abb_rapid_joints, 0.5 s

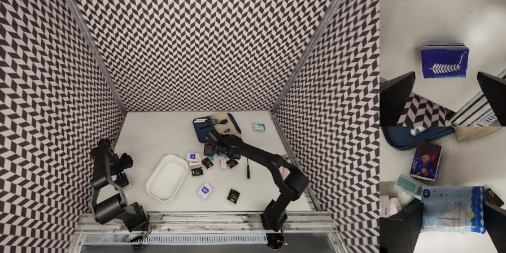R joints 40 101 75 -49 17 46, 321 -100 99, 38 -6 -92, -15 -99 0, 63. L joints 30 83 58 -65 -5 86, 194 433 93, -5 7 -100, -83 -55 0, 79. Camera -110 67 878, 63 0 -78, -1 -100 -1
T_ROB_R: MoveAbsJ [40.0,100.7,74.7,-48.6,17.1,46.4], vmax, fine, tool0;
T_ROB_R: g_MoveTo 63.1;
T_ROB_L: MoveAbsJ [29.8,83.2,57.7,-65.0,-4.9,86.3], vmax, fine, tool0;
T_ROB_L: g_MoveTo 78.6;

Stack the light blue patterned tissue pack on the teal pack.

T_ROB_R: MoveAbsJ [13.7,123.3,106.3,-52.7,8.6,22.2], vmax, fine, tool0;
T_ROB_R: g_MoveTo 62.1;
T_ROB_L: g_MoveTo 78.9;
